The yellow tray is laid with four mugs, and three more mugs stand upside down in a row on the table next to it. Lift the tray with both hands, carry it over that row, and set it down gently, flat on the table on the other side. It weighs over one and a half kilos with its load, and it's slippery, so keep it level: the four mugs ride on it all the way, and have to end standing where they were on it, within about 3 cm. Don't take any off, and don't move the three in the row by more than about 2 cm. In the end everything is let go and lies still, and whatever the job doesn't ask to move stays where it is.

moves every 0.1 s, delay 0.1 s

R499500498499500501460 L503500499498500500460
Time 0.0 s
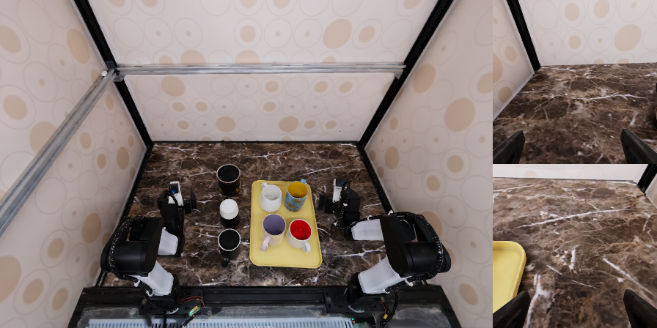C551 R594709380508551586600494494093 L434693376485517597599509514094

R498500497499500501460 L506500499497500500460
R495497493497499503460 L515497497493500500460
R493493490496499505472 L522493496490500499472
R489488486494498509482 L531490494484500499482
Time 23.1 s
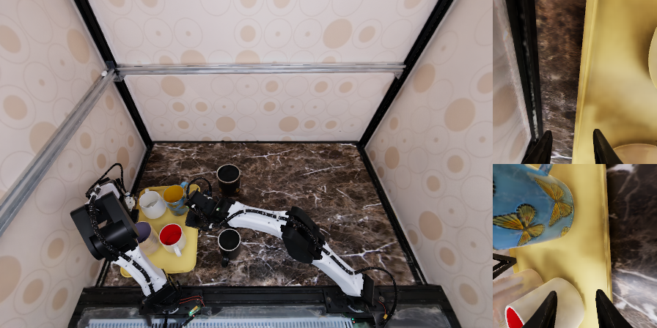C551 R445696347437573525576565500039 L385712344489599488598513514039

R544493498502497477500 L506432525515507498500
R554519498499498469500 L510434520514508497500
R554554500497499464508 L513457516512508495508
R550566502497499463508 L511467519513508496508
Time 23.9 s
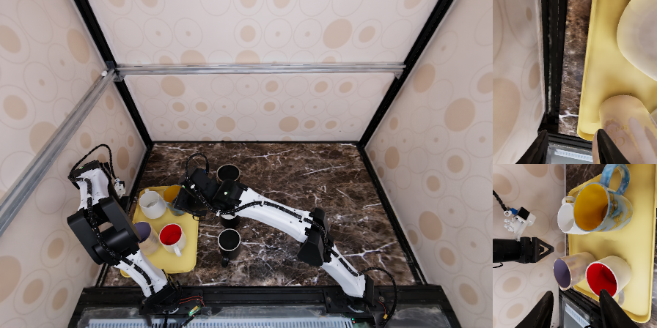C551 R446669345431567526570571502047 L385694344490599487598512514047

R539574506499498468500 L505482526516507498500
R535567503499497471500 L505487523514506498500
R532543501499497477500 L506488518510504497500
R529516498499498483500 L506489512506503496500
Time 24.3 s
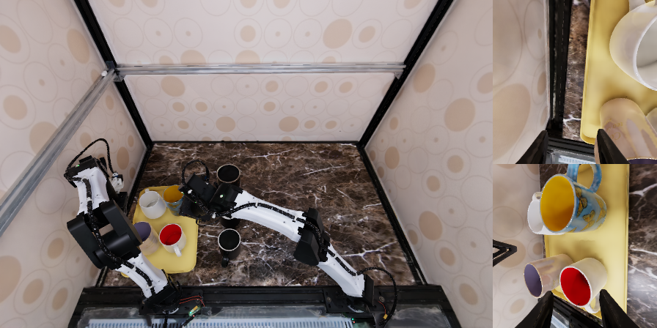C551 R451685346445579525583556503047 L385689348488599499599513511047

R522499496500498490500 L505492507503501497500
R516494494499498493500 L505496503501501497500
R513495494499498494500 L507502499499500496500
R512495494499498495500 L507503499499500496500
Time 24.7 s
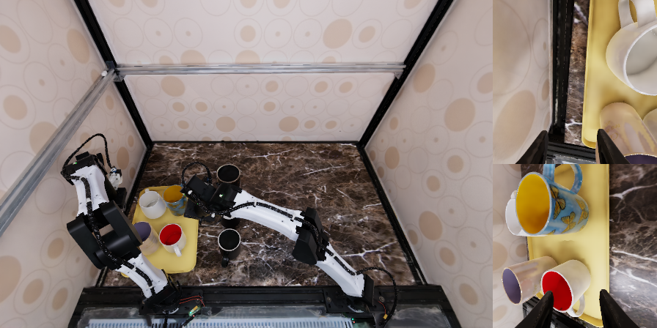C551 R454686346449582526585552503047 L384686350487599503599513510047

R511495494499498495500 L506503500499500496500
R511495494499498495500 L506503500499500497500
R510495495499499496500 L505503500
R508497496499499497500 L503503500
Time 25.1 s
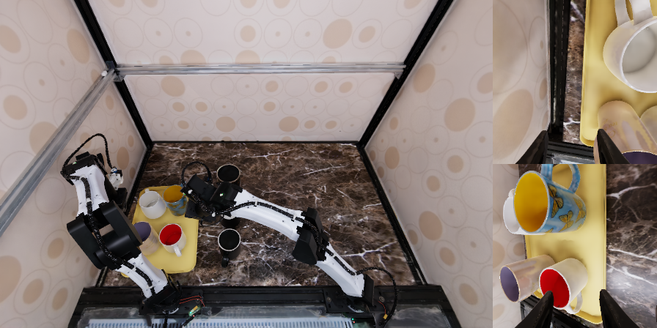C551 R455685346450583525586551504047 L385686350488599502599511510047

R507500496 L503503501
R504499497 L502503501
R502497498 L501503501
R501496499 L500503500
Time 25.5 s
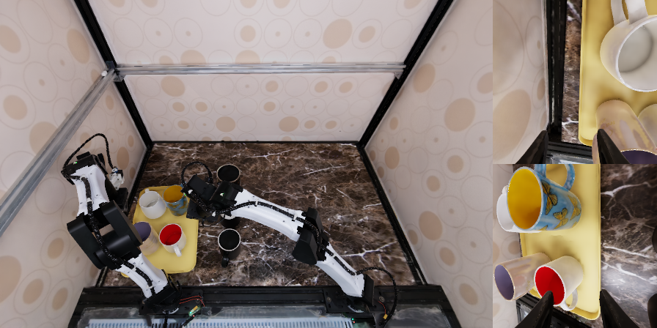C551 R457686345453585524588548504047 L386686350489599502599510509047

R500496499 L499503500
R500496500 L499502500
R499496499 L499502500
R499496499
R500496500
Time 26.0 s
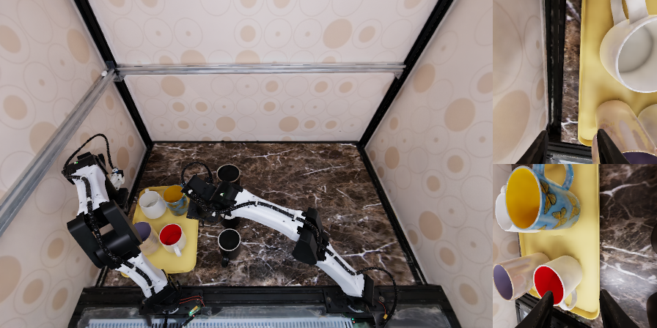C551 R457686345453585524588548504047 L386686350490599502599510509047

R500496500
R499496500
R498497500
R498498500
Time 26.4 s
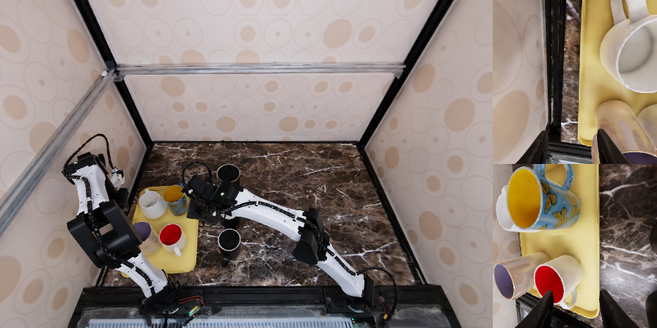C551 R457685345453585524588548504047 L386686350490599502599510510047

R498498500
R498498500
R499498501
R499499501
R498499500
R498499500
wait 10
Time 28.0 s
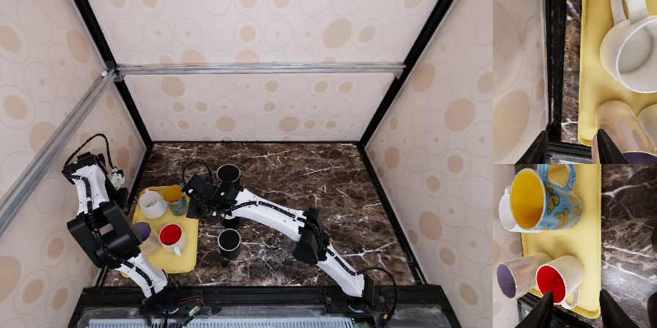C551 R457685345452584524587549504047 L386686350490599502599510510047

hold
hold
hold
hold
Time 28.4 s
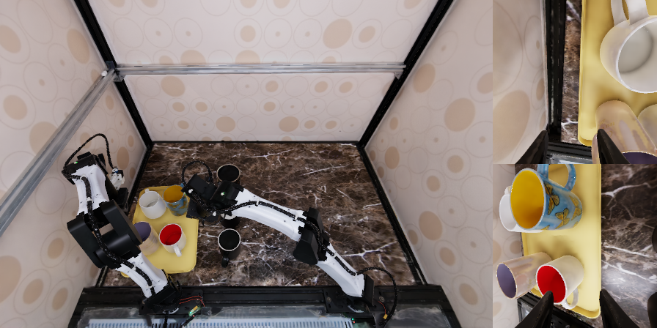C551 R457685345452584524587549504047 L386686350490599502599510510047

done
